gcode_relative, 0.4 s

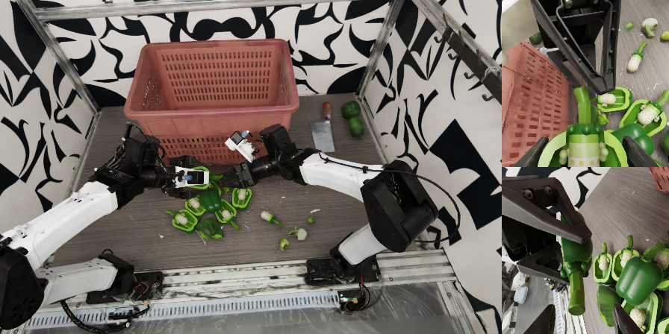R 225 5 186, -3 92 -40, 65 -28 -71, 51. L 235 67 192, 26 -80 -54, -84 8 -53, 65. Camera -186 -45 841, 57 -3 -82, -7 -100 -2

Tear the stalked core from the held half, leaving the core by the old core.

T1 G91 G1 X-0.7 Y9.4 Z-3.1 A-0.1 B-0.1 C0.0 S51.6
T2 G91 G1 X0.0 Y0.0 Z0.0 A0.0 B0.0 C0.0 S62.4
